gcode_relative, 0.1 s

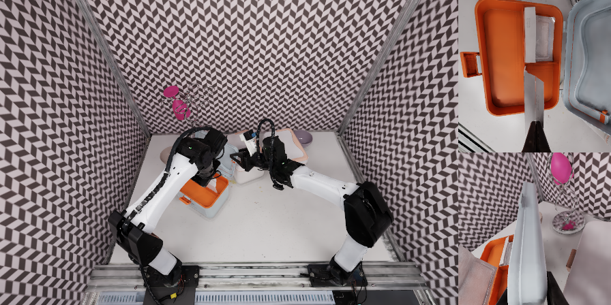R 393 60 238, 48 83 -29, 77 -56 -31, 24. L 292 168 246, 33 7 -94, 80 -56 23, 1. Camera -109 62 878, 63 2 -78, 0 -100 -3

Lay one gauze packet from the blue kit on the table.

T1 G91 G1 X0.0 Y0.0 Z0.0 A0.0 B0.0 C0.0 S17.7
T2 G91 G1 X0.0 Y0.0 Z0.0 A0.0 B0.0 C0.0 S0.0
